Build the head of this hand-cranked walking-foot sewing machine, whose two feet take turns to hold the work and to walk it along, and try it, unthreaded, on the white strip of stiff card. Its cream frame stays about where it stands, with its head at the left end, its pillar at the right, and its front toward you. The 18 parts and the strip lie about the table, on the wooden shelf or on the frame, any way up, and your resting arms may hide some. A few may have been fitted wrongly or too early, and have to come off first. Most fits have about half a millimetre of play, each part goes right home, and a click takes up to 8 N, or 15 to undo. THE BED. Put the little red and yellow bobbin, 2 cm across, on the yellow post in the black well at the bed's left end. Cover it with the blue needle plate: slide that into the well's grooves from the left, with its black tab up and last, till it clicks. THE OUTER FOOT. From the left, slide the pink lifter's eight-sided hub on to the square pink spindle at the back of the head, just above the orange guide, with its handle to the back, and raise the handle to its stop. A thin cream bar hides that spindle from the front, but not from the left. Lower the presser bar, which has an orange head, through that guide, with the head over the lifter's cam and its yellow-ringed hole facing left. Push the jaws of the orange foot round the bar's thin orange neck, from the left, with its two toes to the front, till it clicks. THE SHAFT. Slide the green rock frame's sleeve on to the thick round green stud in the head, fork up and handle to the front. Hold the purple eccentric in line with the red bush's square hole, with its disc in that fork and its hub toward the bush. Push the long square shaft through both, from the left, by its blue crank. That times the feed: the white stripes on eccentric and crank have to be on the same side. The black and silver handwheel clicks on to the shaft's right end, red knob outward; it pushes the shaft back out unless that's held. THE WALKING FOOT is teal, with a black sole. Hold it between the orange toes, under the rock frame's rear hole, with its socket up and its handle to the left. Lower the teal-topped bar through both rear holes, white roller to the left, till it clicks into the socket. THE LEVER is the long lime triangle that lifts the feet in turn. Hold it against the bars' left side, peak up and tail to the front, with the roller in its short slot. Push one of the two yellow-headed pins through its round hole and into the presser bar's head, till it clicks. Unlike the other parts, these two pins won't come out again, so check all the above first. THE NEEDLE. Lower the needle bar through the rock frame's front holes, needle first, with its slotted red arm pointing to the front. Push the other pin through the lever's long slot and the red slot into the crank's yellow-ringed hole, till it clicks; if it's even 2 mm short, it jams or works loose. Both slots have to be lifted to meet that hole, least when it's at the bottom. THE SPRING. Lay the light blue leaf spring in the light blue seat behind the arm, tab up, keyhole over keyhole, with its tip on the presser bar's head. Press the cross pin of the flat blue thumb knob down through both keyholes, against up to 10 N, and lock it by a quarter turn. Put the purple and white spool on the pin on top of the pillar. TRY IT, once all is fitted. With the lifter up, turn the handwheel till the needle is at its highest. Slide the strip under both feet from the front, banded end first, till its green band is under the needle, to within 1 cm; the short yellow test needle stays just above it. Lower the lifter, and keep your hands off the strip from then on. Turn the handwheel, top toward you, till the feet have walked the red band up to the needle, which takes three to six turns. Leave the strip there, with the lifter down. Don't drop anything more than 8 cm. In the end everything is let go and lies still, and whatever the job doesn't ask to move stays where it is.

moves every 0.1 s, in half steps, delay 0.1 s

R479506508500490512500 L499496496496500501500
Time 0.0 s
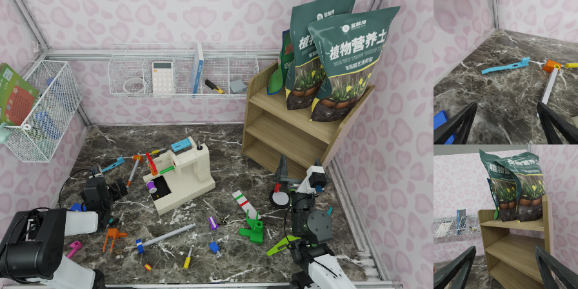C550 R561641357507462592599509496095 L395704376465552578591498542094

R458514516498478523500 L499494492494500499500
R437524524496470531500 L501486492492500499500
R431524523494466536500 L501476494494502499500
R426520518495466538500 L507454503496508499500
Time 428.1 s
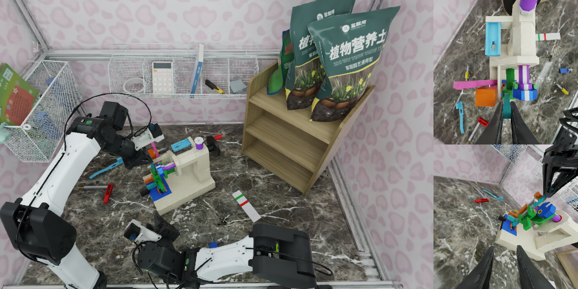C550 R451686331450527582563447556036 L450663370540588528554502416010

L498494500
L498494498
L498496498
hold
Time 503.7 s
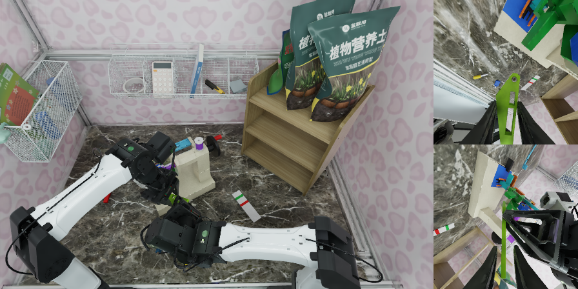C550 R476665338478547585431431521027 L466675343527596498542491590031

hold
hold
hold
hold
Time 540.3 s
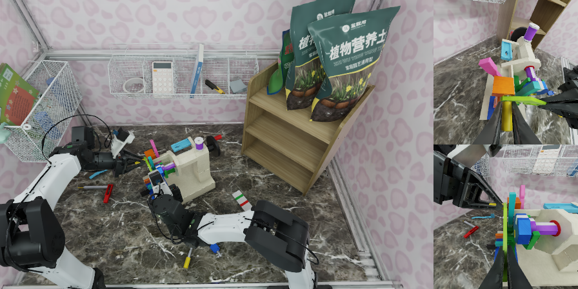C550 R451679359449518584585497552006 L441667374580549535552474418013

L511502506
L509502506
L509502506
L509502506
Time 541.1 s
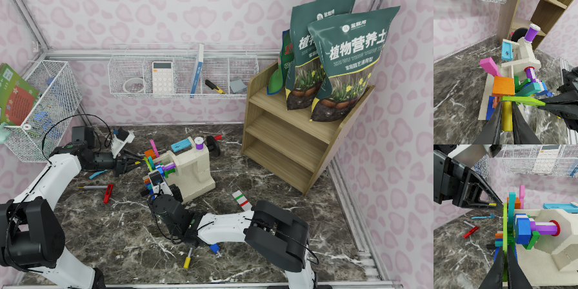C550 R451679359450518584586497552006 L441667374580549535552472420013

L505502505
L503502506
L503502504
L501502504
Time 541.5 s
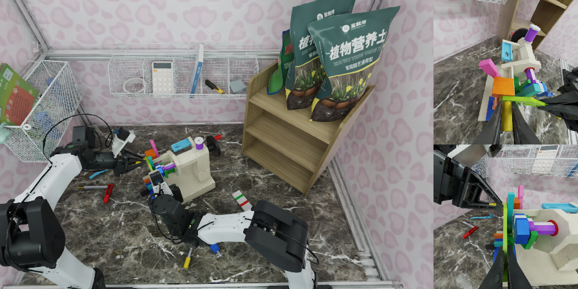C550 R451679359450518585586497551006 L441667374580549535552472419013

L501502504
L501502504
L501502504
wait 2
L500500502
R500500500 L500500500
R500500500500500500518 L500500500500500500514
R500500500500500500518 L500500500500500500513
R500500500500500500514 L500500500500500500511
R502500502
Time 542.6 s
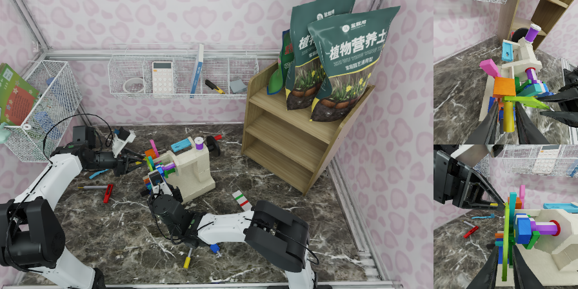C550 R451679359449518584585497552022 L441667375579549536553473419025

R505498503
R505498503
R505500503
R502500502
R502500502
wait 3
R514496487500504498500 L489496486496502499500
R527494471 L481492473491504498500
R537490448 L461484466490502500500
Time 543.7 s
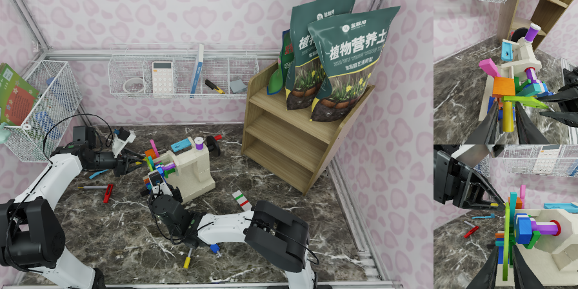C550 R451680358449518584585497552023 L442667374580549534552472419025

R545486433499502494500 L443476468492498503500
R524466433500498498500 L431488468486492513500
R506454436500496502500 L431506466480488522500
R503468459 L448512471482490522500
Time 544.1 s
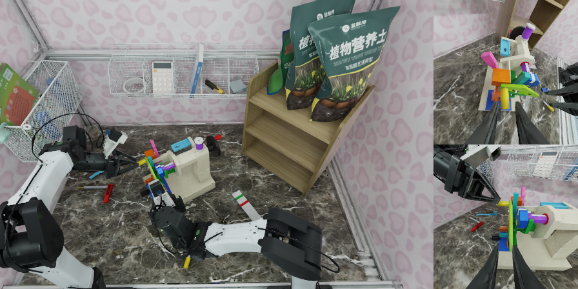C550 R453676349448519583584495554023 L436665371579551533552470420025

R506486479 L445522476479486528500
R509496496 L439526477476480533500
R511496502 L432522486475476539500
R509492502 L430520493473472542500
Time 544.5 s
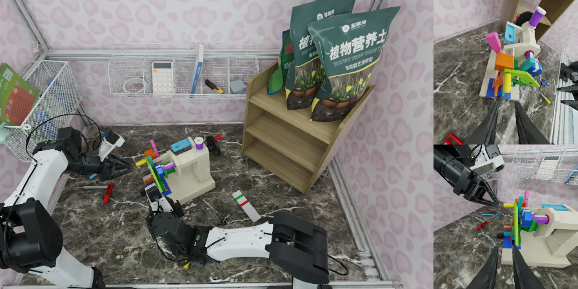C550 R453673343446518582583495556023 L431668368572562530559468426025

R508492501 L434514504473468542514
R506490501 L433516510473464542514
R506490501 L436522516471462540507
R504490501 L439528519468460538500
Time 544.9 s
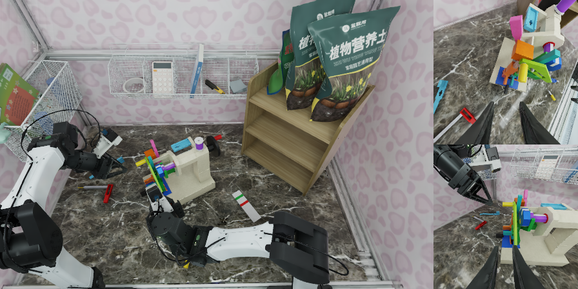C550 R453674343447519583583495555023 L424669370556576532573473437038

R502490500 L438538517466460537500
R500496500 L435544512466460537500
L431548502468460536500
L430550497468462536500
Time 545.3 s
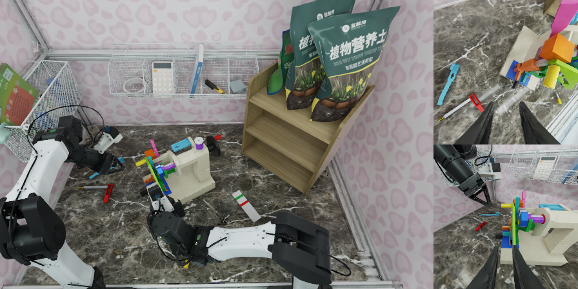C550 R454672343447518583584496554023 L419674374540587529585477452038

L428552493468462536500
L425556491468462536500
L423560490468462538500
L420562486470462538500
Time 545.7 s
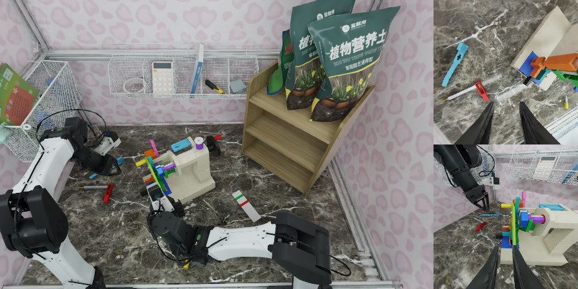C550 R454672343447518583584496554023 L412683374524595520593483468038

L417568489470462536500
L417570489472462534500
L429556491479468528500
L437550491482472526500
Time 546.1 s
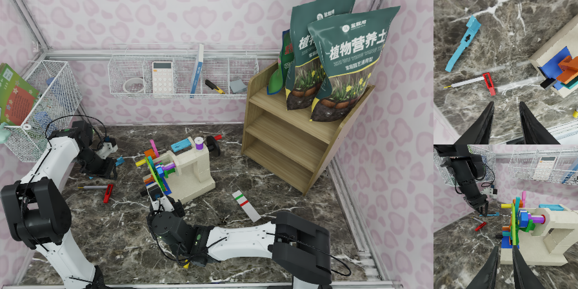C550 R454672344447518583584496554023 L405693374510599510598492483038

L440544493486474523500
L442546494486476521500
L446546492485476519500
L449534489489480516500
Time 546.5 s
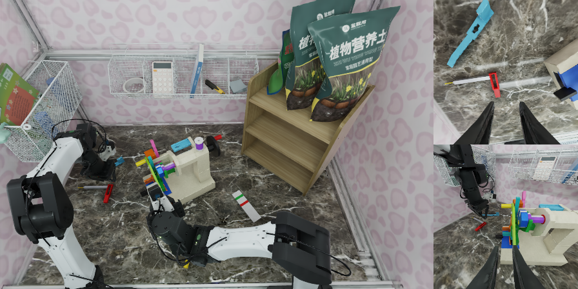C550 R454672344447518583584496554023 L402699375503600506600497492038

L453526488490482514500
L455524488490484512500
L457528488488486512500
L459530485488486510500
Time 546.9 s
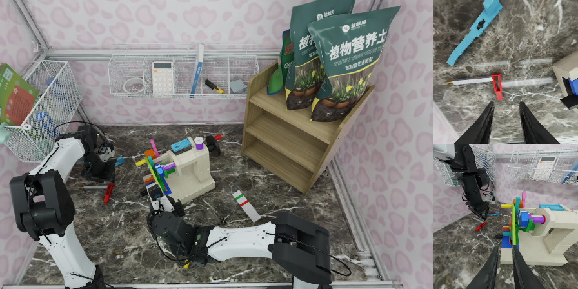C550 R454672344447518583584496554023 L400702376501600504600499496038

L459528487488486510500
L457526488488486512500
L459520487490488512500
L461514487492490512500
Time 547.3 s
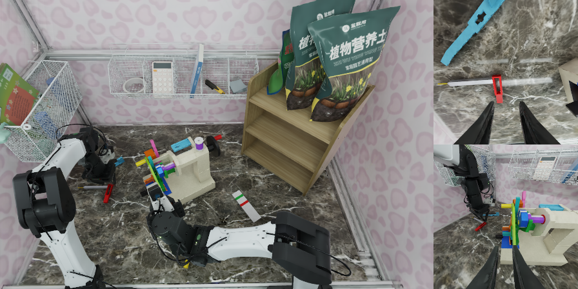C550 R454672344447518583584496554023 L399705376501600501600499499038

L463506486494492511500
L463506486494492511500
L465506486492492510500
L465506484492492510500
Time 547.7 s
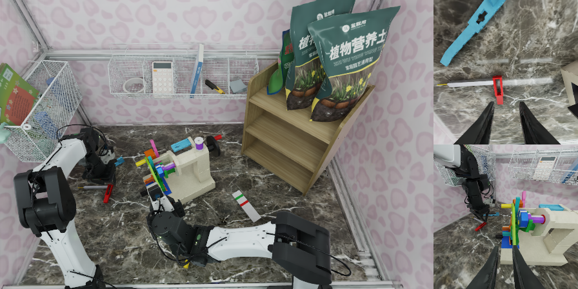C550 R454672344447518583584496554023 L398706376501600501600499500038

L469506487494492509500
L480504491495496507500
L493502493
L499502496
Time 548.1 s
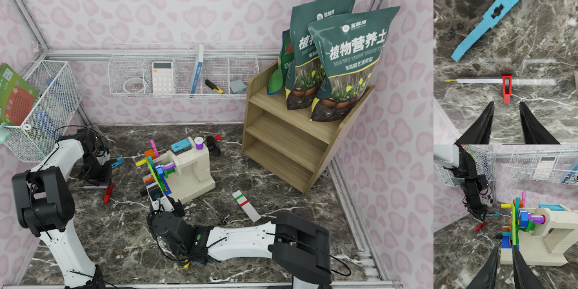C550 R454672344447518583584496554023 L394706375496600500600504503038

L501502496
hold
hold
hold
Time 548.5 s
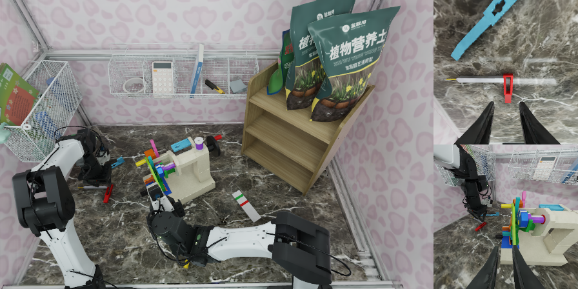C550 R454672344447518583584496554023 L394707375496600499600504503038

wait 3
L502516510504500501500
L503532516509502502500
L503532514509502502500
L504538511506502501500
L503534514
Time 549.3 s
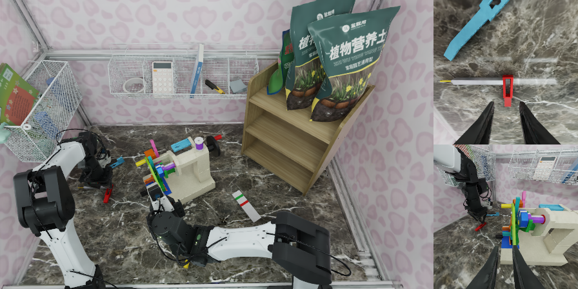C550 R454672344447518583584496554023 L394710374496600499600504503038

L504534511
L505530507
L505526505502502502500
L505522503500500500500
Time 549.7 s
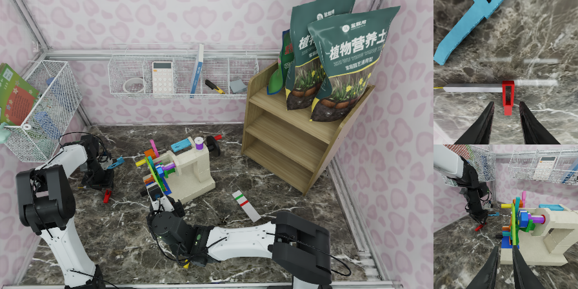C550 R454672344447518583584496554023 L394714375495600499600505503038

L504524501
L506524497
L505524495498502500500
L506518497
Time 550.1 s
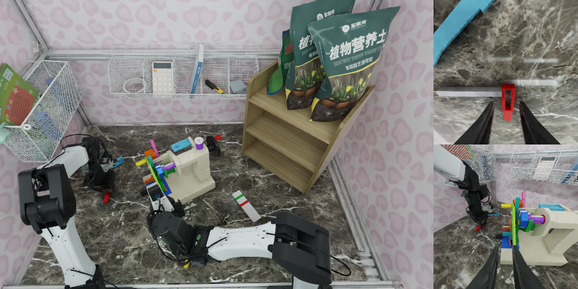C550 R454672343447518583584496554023 L394717374496600498600504504038

L504512501
L504508501
L504508501
L504508501
L504508501
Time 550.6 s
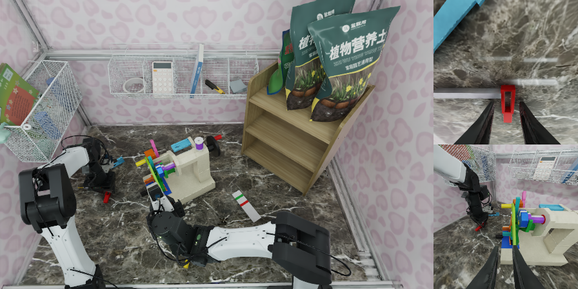C550 R454672343447518583584496554023 L394718374496600498600504504038

L504506501
L503504504
hold
hold
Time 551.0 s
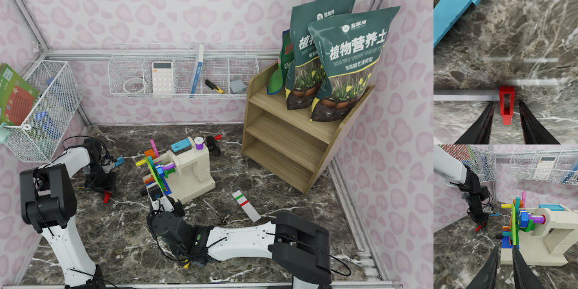C550 R454672343447518583584496554023 L395719374496600498600504503038

hold
hold
hold
L500500500500500500461
L500500500500500500461
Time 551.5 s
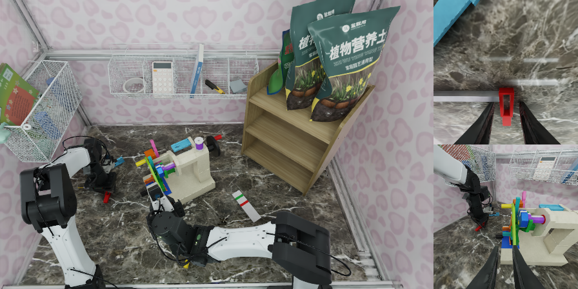C550 R454672343447518583584496554023 L395719374496600498600505503028

L498500500500500500482
L500500500500500500482
L500500500500500500482
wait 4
R509480506513496492513 L502484491498500498490
R517462515525492481513 L507468482493498497490
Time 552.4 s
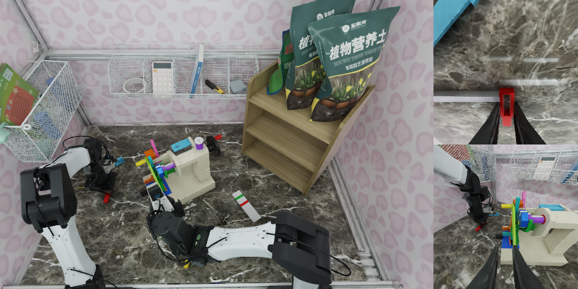C550 R454672343447518583584495554026 L395719374496600498600505503019

R526444520536492475507 L518438487496496491490
R537434522542492472500 L531408492501492484490
R542432521542494472500 L548392505512488477490
R542434517540494474500 L563384511519484472490
